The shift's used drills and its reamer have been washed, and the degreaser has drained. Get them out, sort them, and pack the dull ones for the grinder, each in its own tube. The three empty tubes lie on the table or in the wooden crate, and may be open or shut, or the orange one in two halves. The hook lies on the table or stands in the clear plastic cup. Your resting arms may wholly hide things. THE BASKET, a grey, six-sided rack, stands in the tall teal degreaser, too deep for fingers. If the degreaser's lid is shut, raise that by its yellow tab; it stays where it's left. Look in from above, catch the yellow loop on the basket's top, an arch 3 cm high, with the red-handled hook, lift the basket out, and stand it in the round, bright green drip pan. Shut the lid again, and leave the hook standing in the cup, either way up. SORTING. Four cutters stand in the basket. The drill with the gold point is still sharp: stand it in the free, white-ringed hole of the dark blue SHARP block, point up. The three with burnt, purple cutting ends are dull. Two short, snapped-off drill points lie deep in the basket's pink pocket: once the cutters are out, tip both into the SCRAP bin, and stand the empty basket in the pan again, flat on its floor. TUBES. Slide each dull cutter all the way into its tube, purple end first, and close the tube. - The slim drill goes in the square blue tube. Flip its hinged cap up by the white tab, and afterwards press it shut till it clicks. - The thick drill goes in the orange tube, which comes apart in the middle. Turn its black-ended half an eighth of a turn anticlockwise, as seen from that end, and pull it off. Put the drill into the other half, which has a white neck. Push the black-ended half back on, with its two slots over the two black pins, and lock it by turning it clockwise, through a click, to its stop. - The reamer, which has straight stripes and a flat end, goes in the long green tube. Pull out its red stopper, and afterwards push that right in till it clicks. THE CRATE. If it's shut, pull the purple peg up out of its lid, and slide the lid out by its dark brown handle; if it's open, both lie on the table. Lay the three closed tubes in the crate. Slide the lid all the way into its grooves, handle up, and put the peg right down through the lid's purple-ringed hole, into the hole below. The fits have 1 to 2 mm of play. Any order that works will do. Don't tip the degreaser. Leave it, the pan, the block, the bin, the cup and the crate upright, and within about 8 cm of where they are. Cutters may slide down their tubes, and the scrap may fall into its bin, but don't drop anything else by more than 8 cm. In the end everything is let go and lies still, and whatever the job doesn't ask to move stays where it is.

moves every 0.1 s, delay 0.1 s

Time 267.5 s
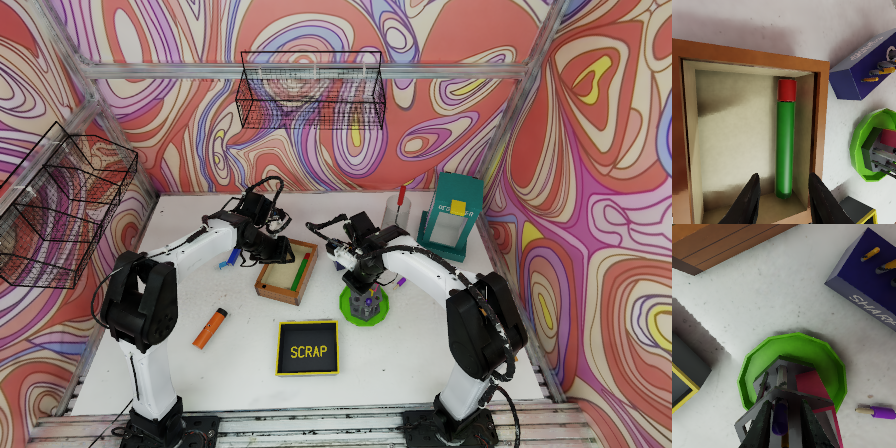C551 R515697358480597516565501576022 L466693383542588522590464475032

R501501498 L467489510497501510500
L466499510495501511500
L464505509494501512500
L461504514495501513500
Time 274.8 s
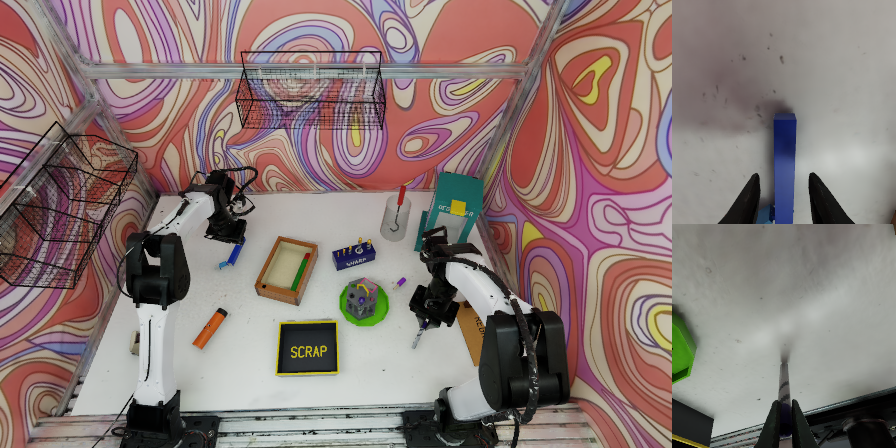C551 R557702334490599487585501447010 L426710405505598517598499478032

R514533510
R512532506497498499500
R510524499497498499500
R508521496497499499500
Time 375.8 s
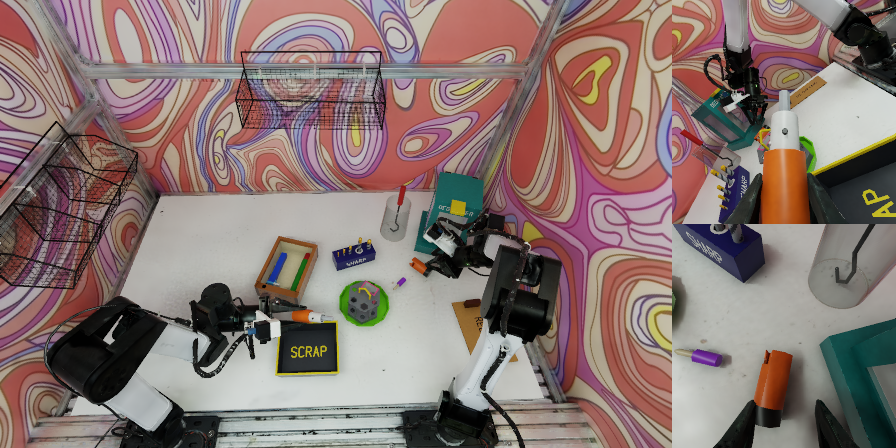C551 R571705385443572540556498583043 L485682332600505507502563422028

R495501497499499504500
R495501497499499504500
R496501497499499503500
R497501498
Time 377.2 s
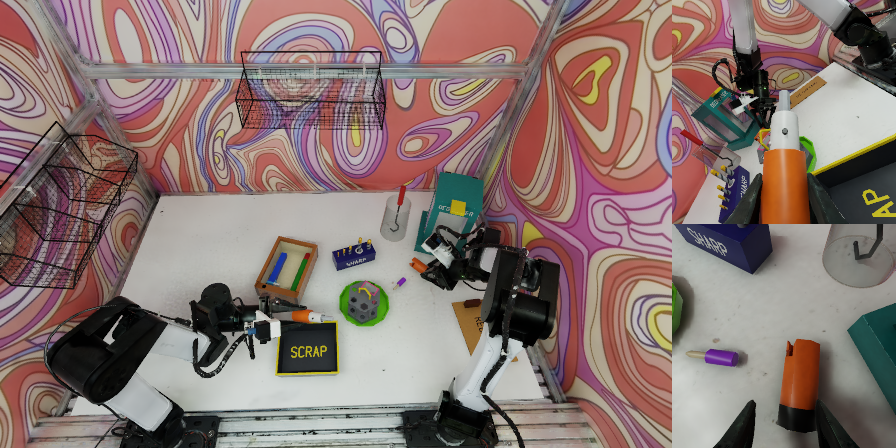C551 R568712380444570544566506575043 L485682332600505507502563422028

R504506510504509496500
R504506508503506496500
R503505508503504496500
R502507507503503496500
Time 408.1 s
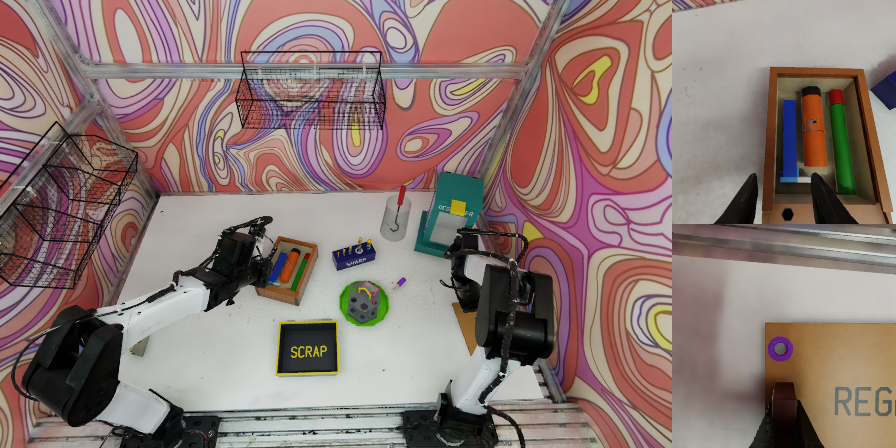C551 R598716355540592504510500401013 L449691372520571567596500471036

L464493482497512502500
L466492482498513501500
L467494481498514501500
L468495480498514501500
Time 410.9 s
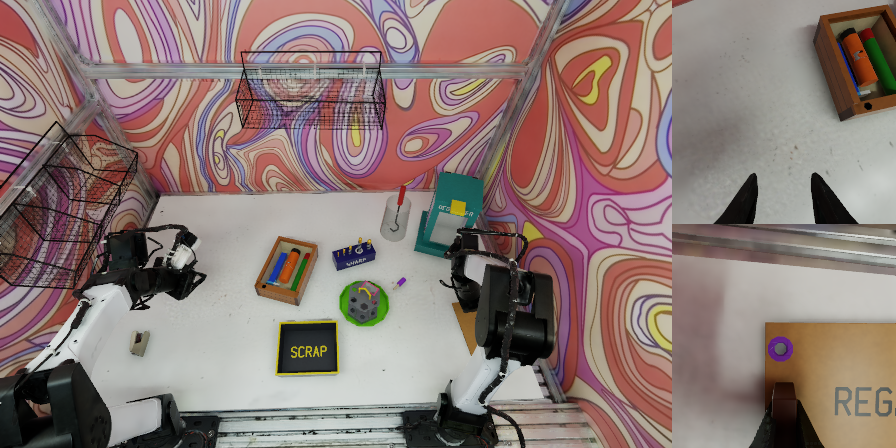C551 R598716355540592504511500401013 L416685362534574558587500450036

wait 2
R497481500
R494462501
R482450499501493500490
R471443497502486499490
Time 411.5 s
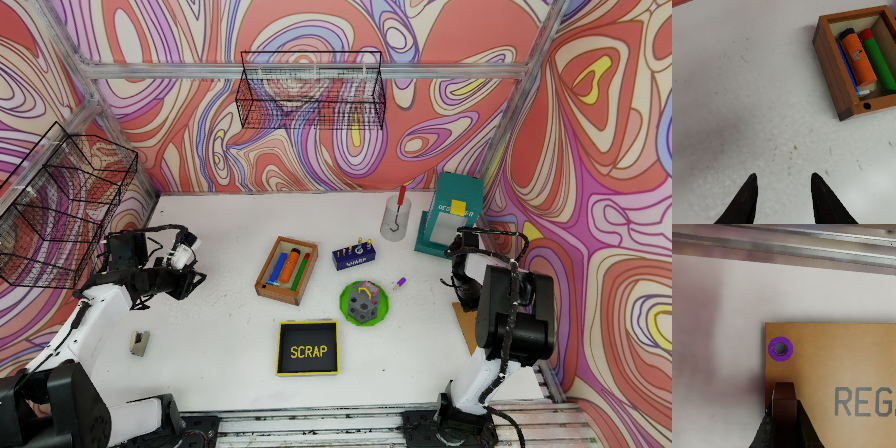C551 R596711356539592505512500401014 L416685362534574558587500450036

R459449490500479499490
R455457485497475500490
R455462482496474499490
R455463481496473499490
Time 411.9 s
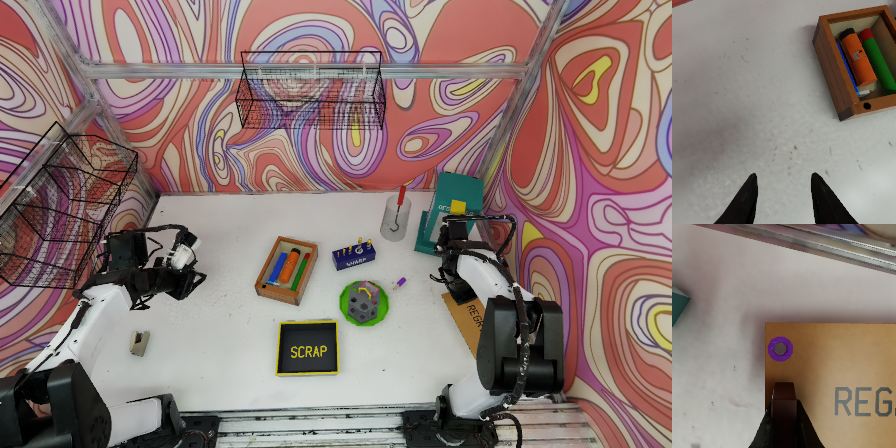C551 R582697354536592517534504406014 L416685362534574558587500450036

R455463481497473499490
R456462482497473499490
R457460484498473499490
R457459485499473499490
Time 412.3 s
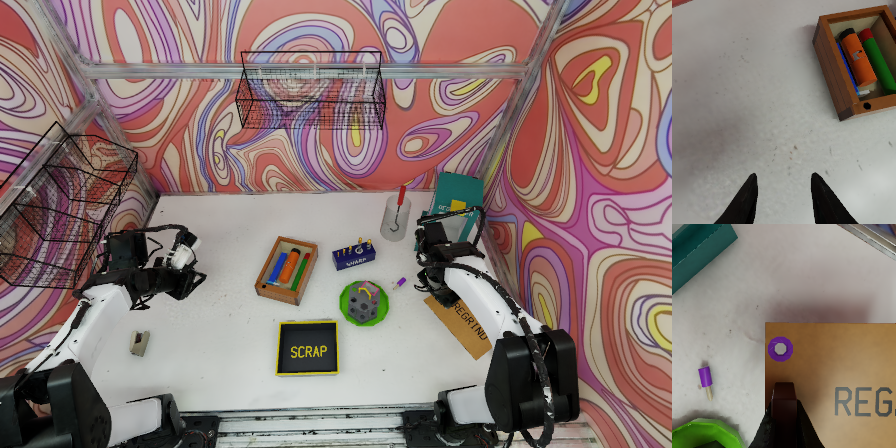C551 R566688350530592525560502420014 L416685362534574558587500450036

R457459484499473498490
R457459484499473498490
R458460483499473498490
R459460483499474499490
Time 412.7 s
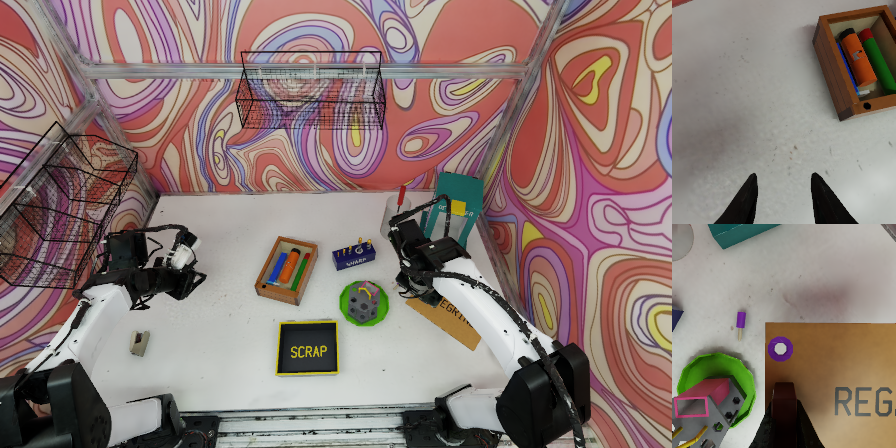C551 R550678347521592533580502440014 L416685362534574558587500450036

R460460482499474499490
R460460483500474499490
R461466484499474498490
R463473484499475497490
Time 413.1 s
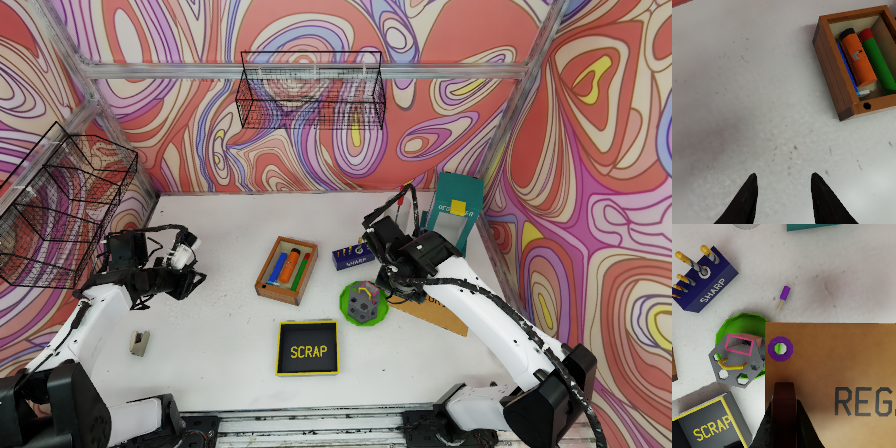C551 R533665342509592539595504468014 L416685362534574558587500450036

R474482488498481497490
R473486488499481497490
R469487489500479498490
R473489491501482499490
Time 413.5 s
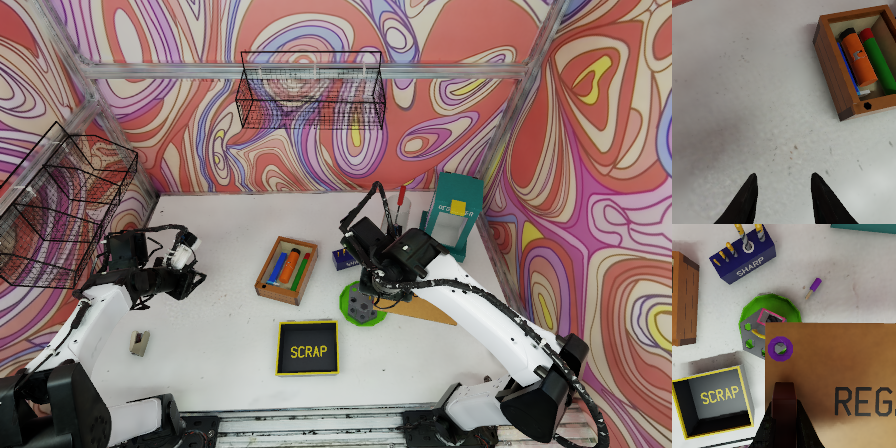C551 R525663339504592538599502485014 L416685362533574558587500450036

R470493492501481499490
R467497492501479500490
R470497494502482501490
R466501495503481502490
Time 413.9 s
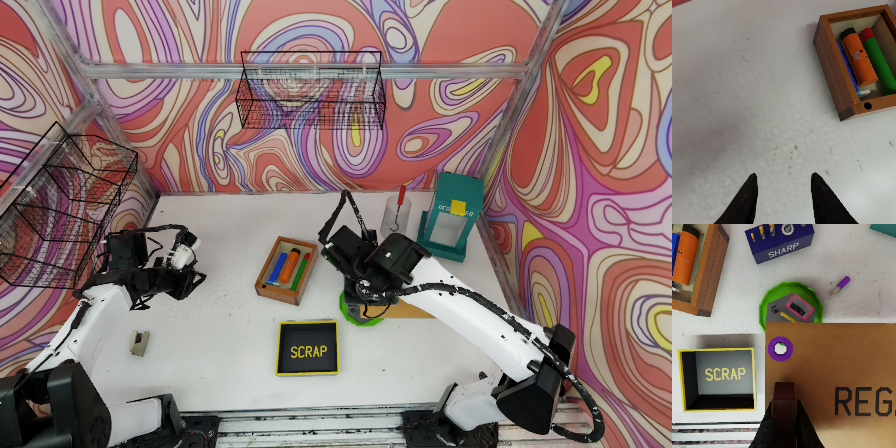C551 R515664335498593536600501504014 L416685362533574558587500450036

R464505496503480502490
R467507496503482501490
R464513495502480501490
R462514494502479502490
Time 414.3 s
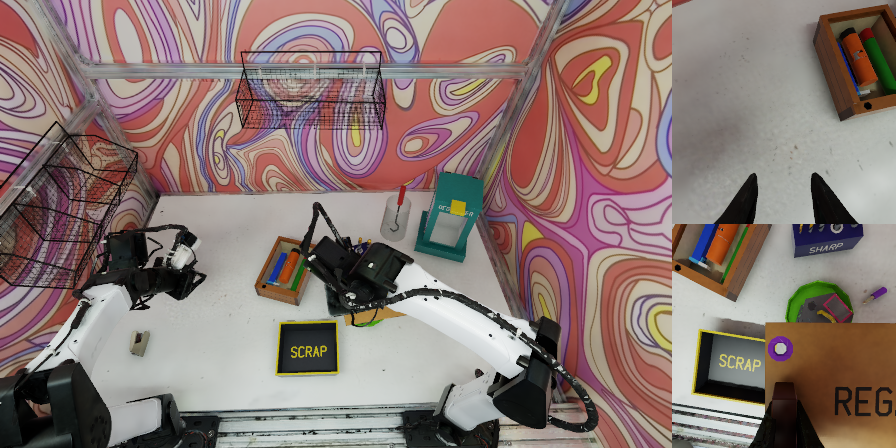C551 R505668333490593536597501523014 L416685362533574558587500450036

R465511495502481502490
R462511494502480502490
R459512494503478503490
R464511495503480503490
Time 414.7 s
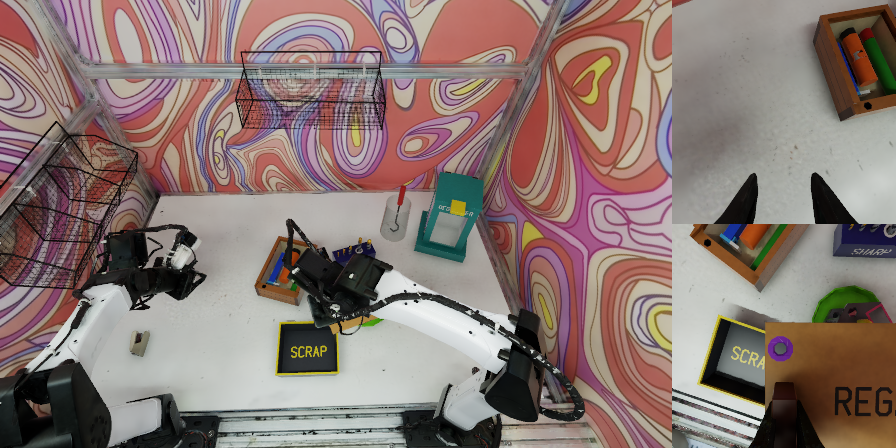C551 R496673331484593533592502539014 L416685362533574558587500450036

R462512494502479503490
R459512494502478503490
R462510494502480503490
R459511493502479503490
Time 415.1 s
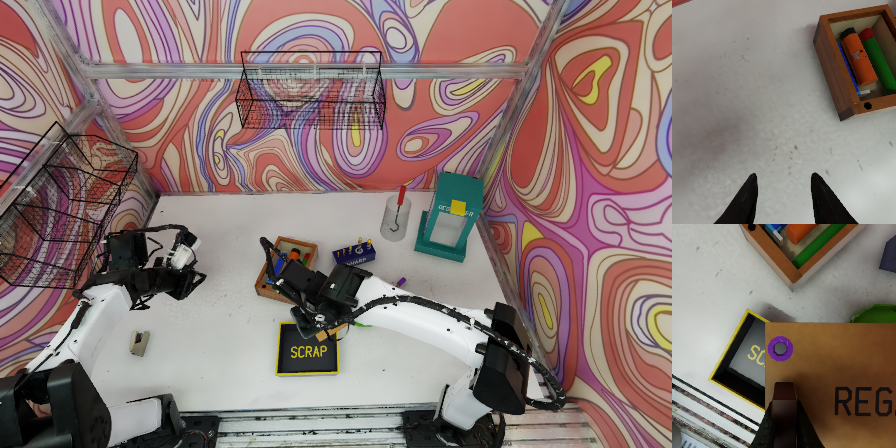C551 R485680328478593528582502558014 L416685362533574558587500450036

R458511492503478503490
R462509494503480504490
R458509493503479504490
R456507493503478505490
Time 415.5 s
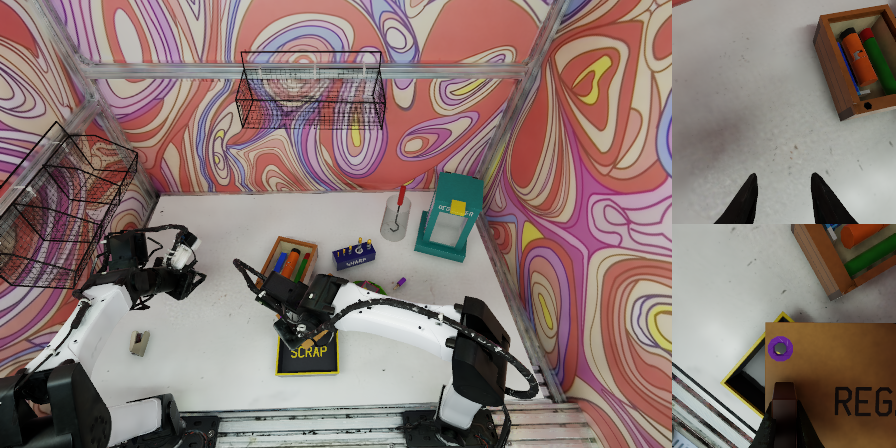C551 R476687325474594523570502572014 L416685362533574558587500450036

R459505494503480505490
R455504493502478506490
R452502493503477507490
R455500494503479507490
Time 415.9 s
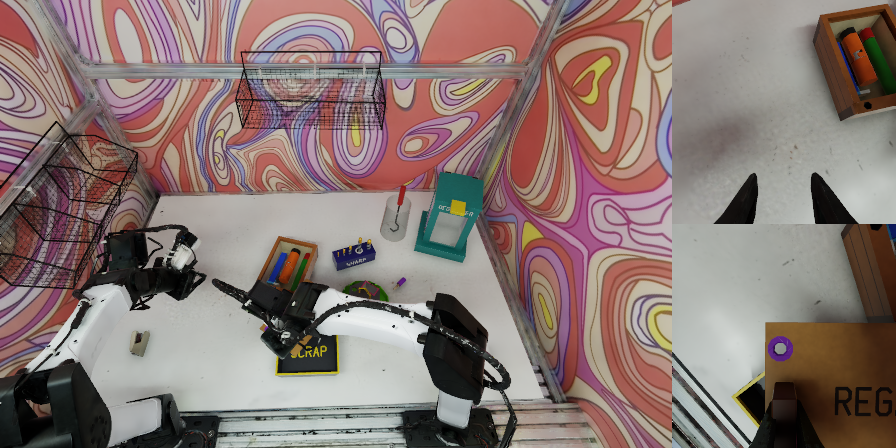C551 R467693323470594518557503582014 L416685362533574558587500450036

R457501493503480506490
R462500493502482506490
R463498495502483506490
R467497495502485506490
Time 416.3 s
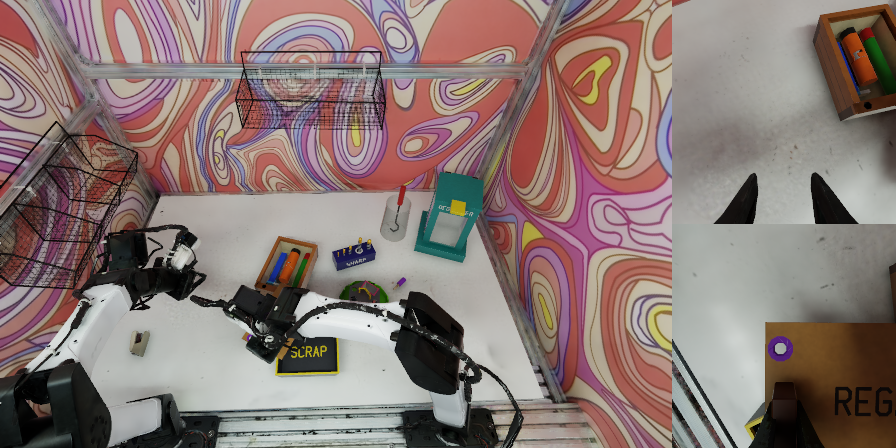C551 R458697321467593513543503590014 L416685362533574558587500450036

R472495495502487505490
R478494499502490505490
R482494503502492505490
R485495506502494505490
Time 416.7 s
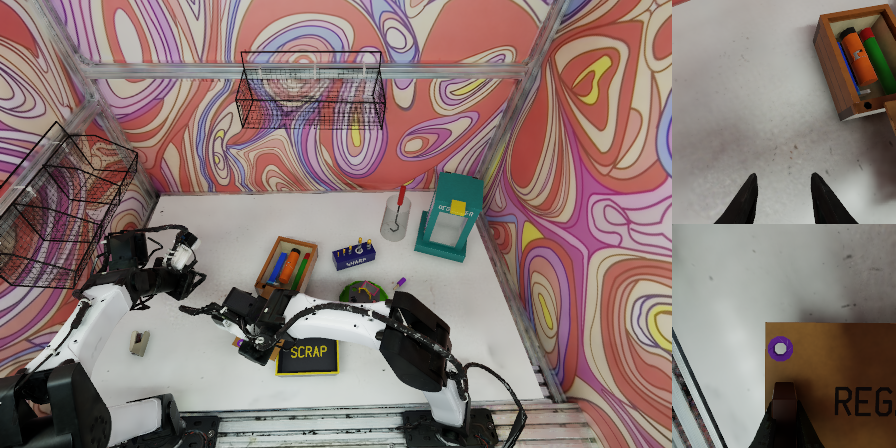C551 R454699320465593510535503594014 L416685362533574558587500450036

R486495508501495505490
R486495509501495505490
R486495510501495505490
R487493510502497505490
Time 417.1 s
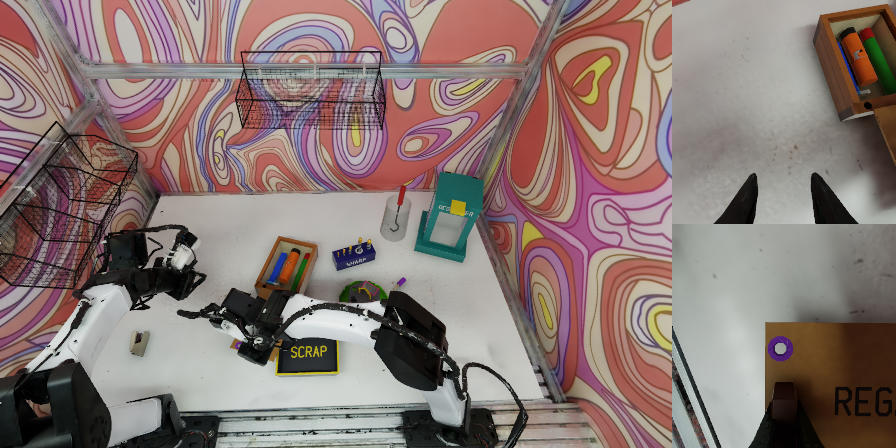C551 R453701321465593508531503595014 L416685362533574558587500450036

R488491508502497505490
R488490505502498505490
R489490505501498505490
R489490505501498505490
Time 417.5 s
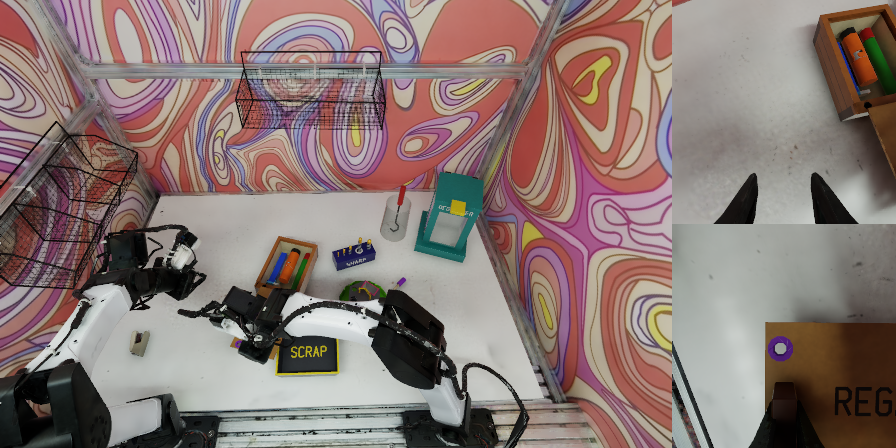C551 R453701321465593508530503595014 L416685362533574558587500450036

R489490505501498504490
R491491505501499504490
R494494504
R498499501
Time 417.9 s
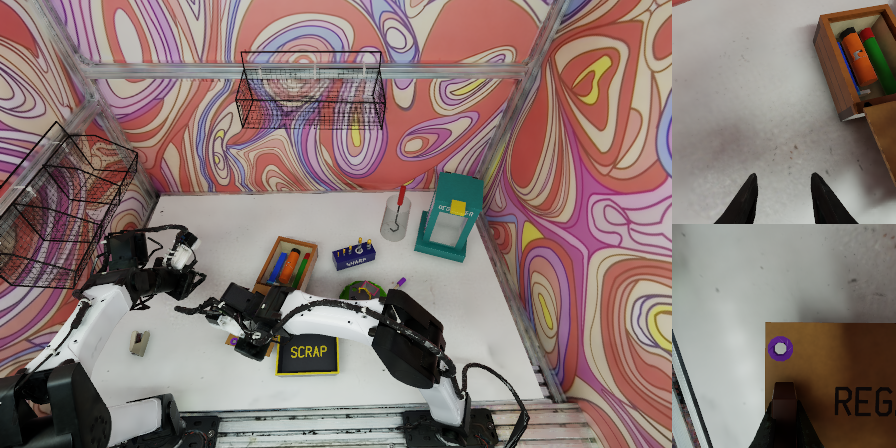C551 R450699323461592508528503596014 L416685362533574558587500450036

hold
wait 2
R503503499499500496490
R506506499497500492490
R506510499497500493490
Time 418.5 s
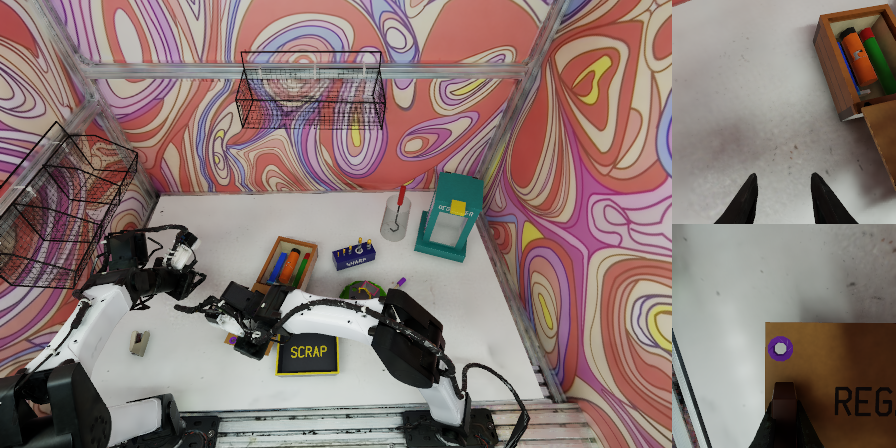C551 R450699323462592508528504596014 L416685362533574558587500450036

R509514498497500494490
R511512497497500495490
R510510497497500495490
R507510497498500495490
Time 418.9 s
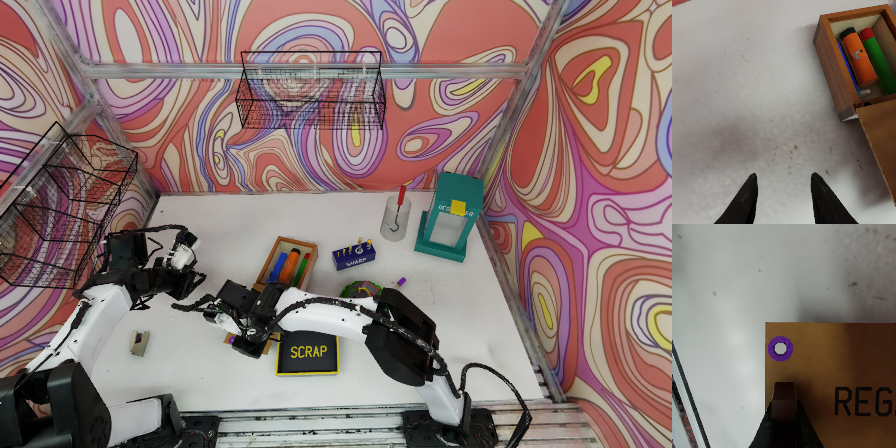C551 R449700323463593507528504596014 L416685362533574558587500450036

R503510498498500496490
R500508499498500496490
R498508499498500496490
R501508497498500496490
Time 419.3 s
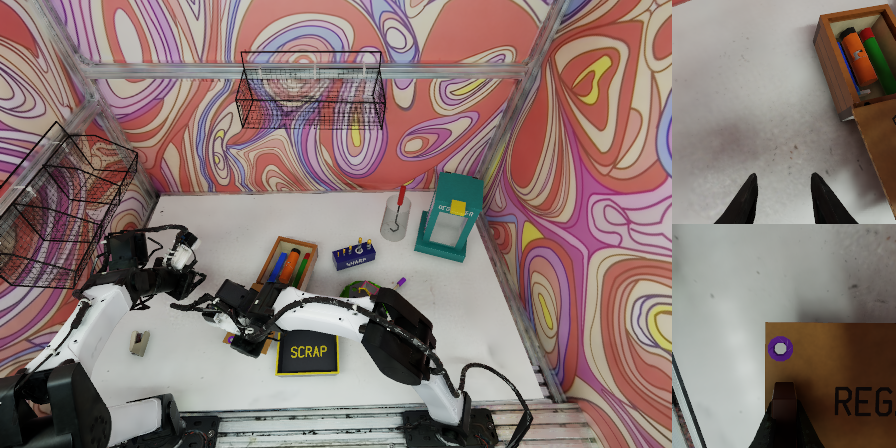C551 R448701324463593507528504596014 L416685362533574558587500450036

R505507496498500496490
R510509495499500500490
R512511494500500505490
R512511494500500505490
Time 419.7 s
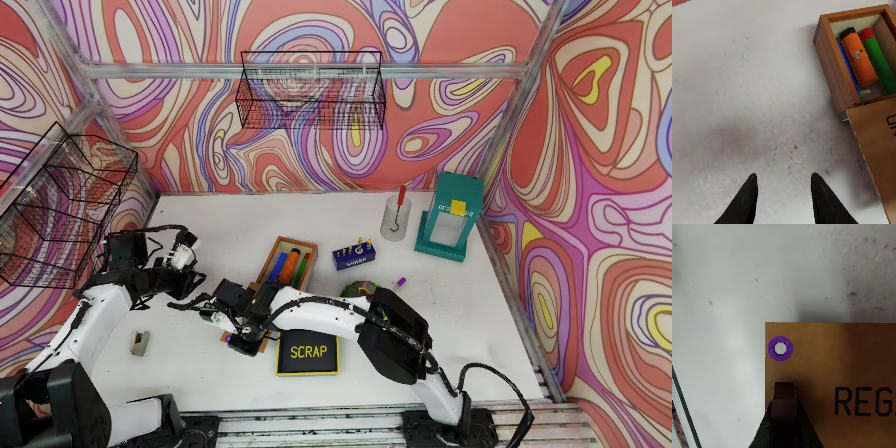C551 R447702325460591509527503596014 L416685362533574558587500450036

R511508493
R512505498497501498490
R515504502496501497490
R516504501496501496490
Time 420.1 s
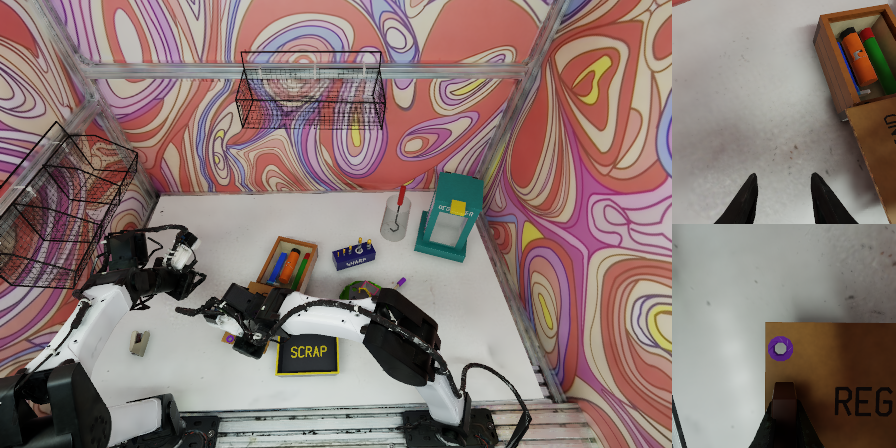C551 R448703326457590510526502596014 L416685362533574558587500450036

R517504503496502496490
R517504504497502495490
R518504506497502495490
R519504508497502495490
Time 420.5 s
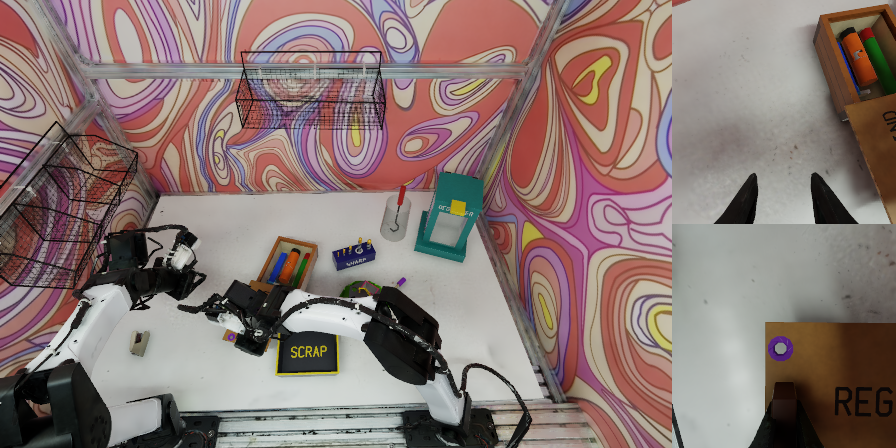C551 R448702326457590509525502597014 L416685362533574558587500450036

R519505511498503495490
R519506514499503495490
R518506515500504495490
R518507514500504495490
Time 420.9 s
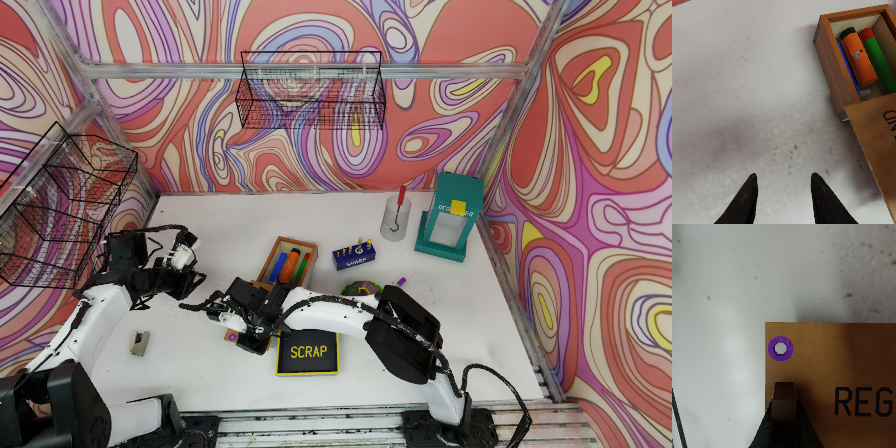C551 R449702326457590507523504597014 L416685362533574558587500450036

R517507514500505496490
R516507514500505496490
R516507514500505496490
R516508514500505495490
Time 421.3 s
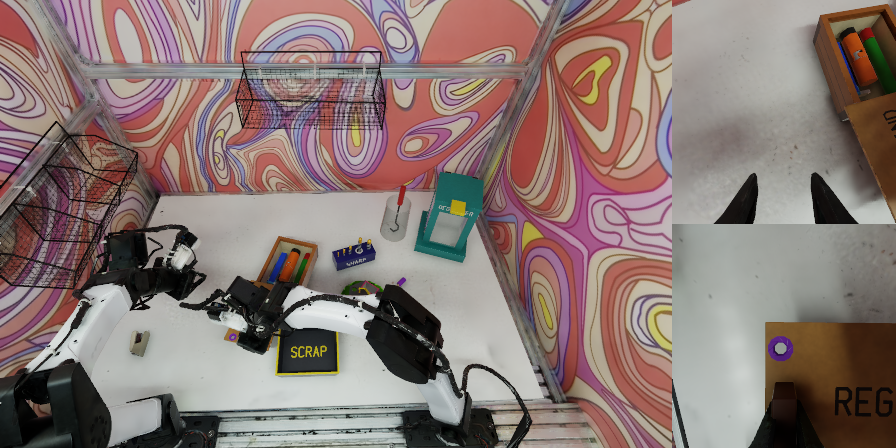C551 R449702326457590506523504597014 L416685362533574558587500450036

R516508514500505495490
R516508514500506495490
R516508514500506496490
R516508514500506496490
R516508514501506496490
R516508514501506495490
R516508514501506495490
R516508514501506495490
R500500500500500500490
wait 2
R501500502
R500499498500501501490
R500497494500502502490
R503497491500504503490
R507496489500506503490
R508498489499506502490
R509501489498505501490
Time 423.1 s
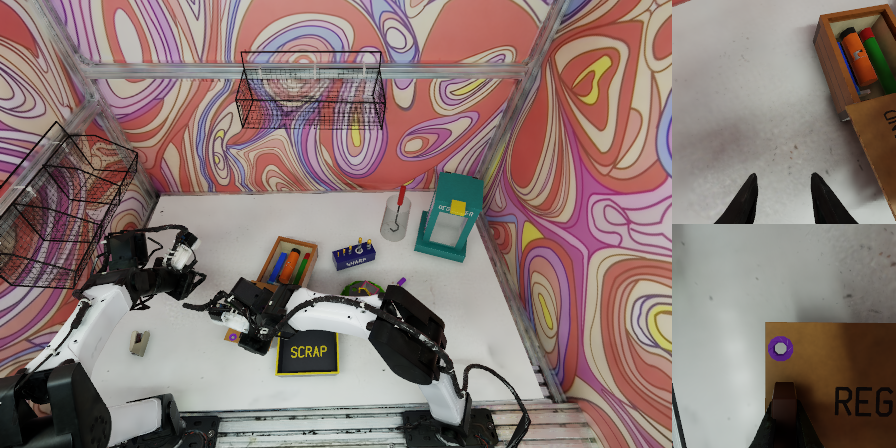C551 R450702326454589508524504597013 L416685362533574558587500450036

R507501490498504500490
R509501489498503500490
R512502488497503499490
R513502488497503498490
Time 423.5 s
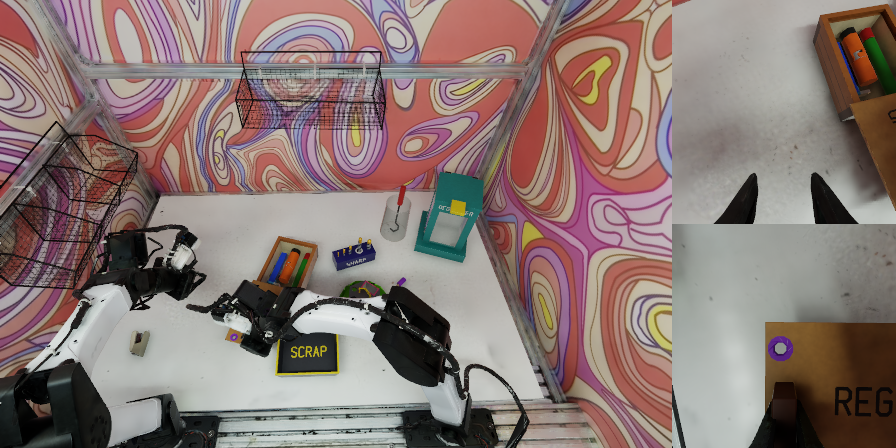C551 R450702326452587509525503597013 L416685362533574558587500450036

R512502489497503497490
R509501489497502497490
R507503490495502493490
R506505491494502489490
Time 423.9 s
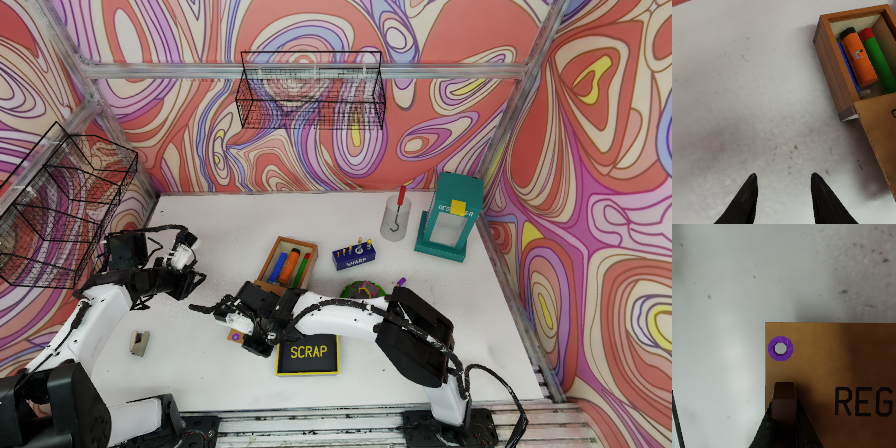C551 R451701326454588509526504596013 L416685362533574558587500450035

R505505491494502489490
R505507491496502492490
R508508489496501493490
R508508488496500494490
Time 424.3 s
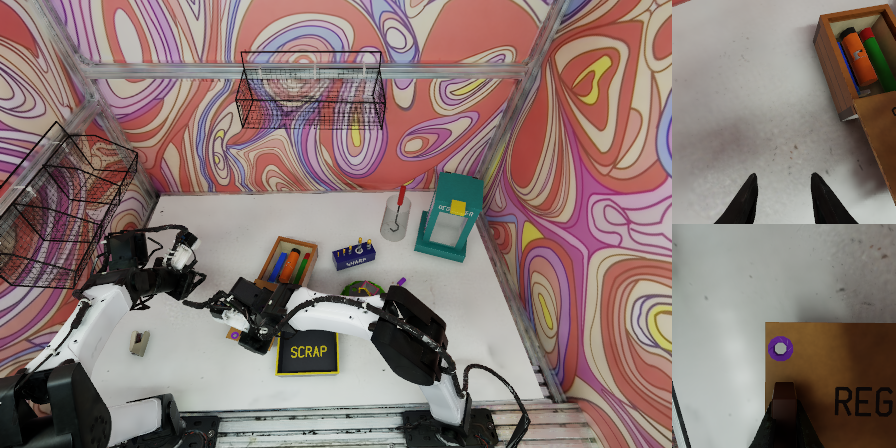C551 R450701326457590509528504596013 L416685362533574558587500450035

R508508488496500495490
R507508488496500495490
R507508488496500495490
R506507491497500496490
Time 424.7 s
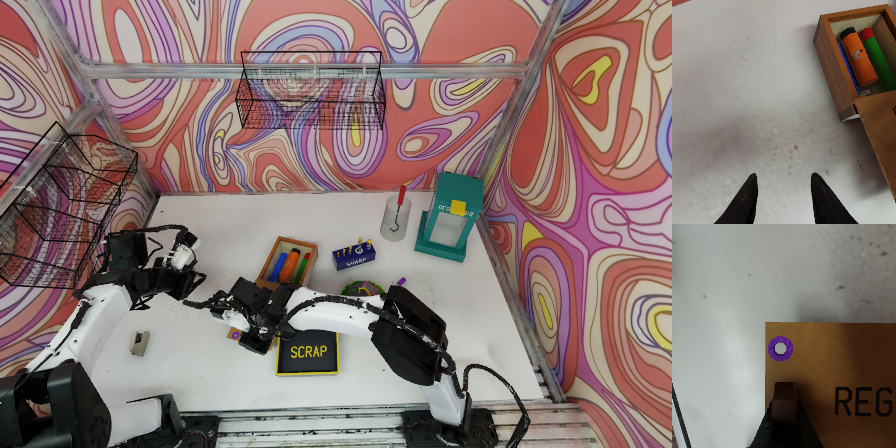C551 R451701326458590509528503596013 L416685362533574558587500450035

R506508492497501496490
R505507492497501497490
R505507493497500497490
R505507493497500497490
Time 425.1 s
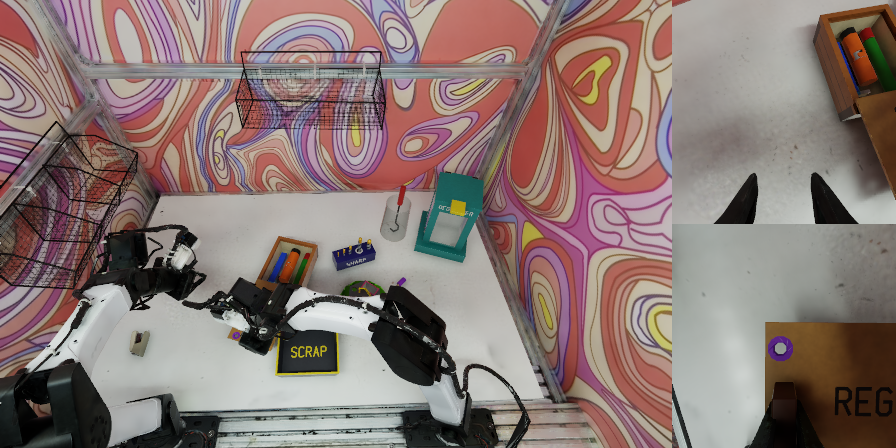C551 R451701326458590510528503596013 L416685362533574558587500450035

R505507493497500497490
R505507493497500497490
R505506493497500497490
R505506494497501497490
R505506495497500498490
R505506495497500498490
R505506496497500498490
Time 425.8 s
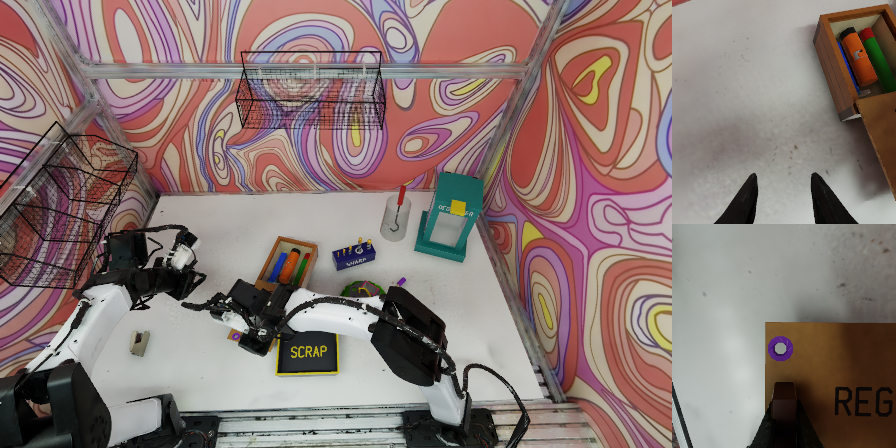C551 R451701326458590510528503596013 L416685362533574558587500450035

R505506496497500498490
R505505496497500498490
R505505496497500498490
R505505496497500498490
R505505496497500498490
R505505496497500498490
R505505496497500498490
R505505496497500498490
R505505496497500498490
R502501495498500500490
R500497494499500502490
R499497493499500505490
R498496493500500507490
R497493498501500507490
R491486504501502508490
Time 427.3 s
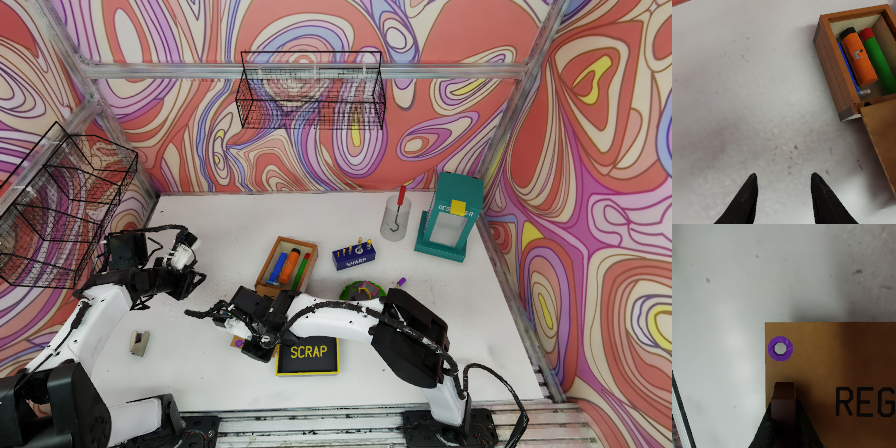C551 R453704323458591508527503596014 L416685362533574558587500450035

R491486504500502507490
R491486504500502507490
R491486504500502507490
R491486504500502507490
R491486504500502507490
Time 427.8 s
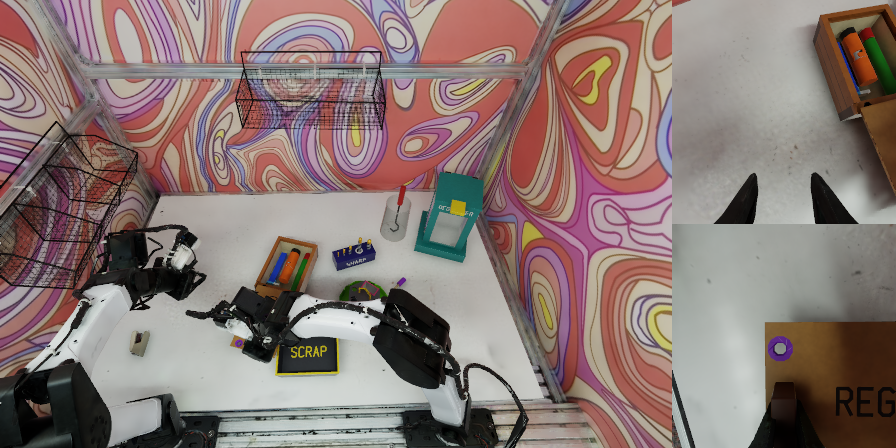C551 R453704323458590509527504596014 L416685362533574558587500450035

R492487503501501506490
R493489503501500506490
R494491503502500504490
R494493504502499504490
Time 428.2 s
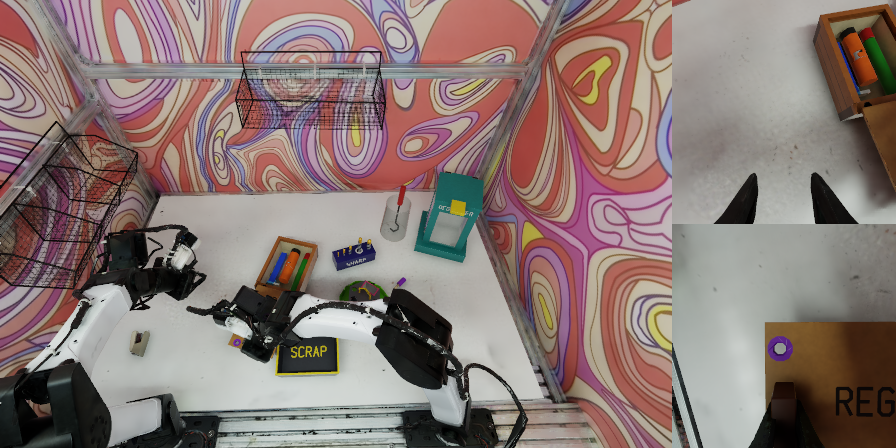C551 R452702322455589508529506595014 L416685362533574558587500450035

R494494503503499503490
R495494504503499502490
R495495503503498502490
R496495504503499502490
R495495503503499502490
R496495503502498502490
R497495503502499502490
R497496503502499502490
R496496502502498502490
R496496502502499502490
R497496502502499501490
R497496502
R497496503
R497496503
R497496502
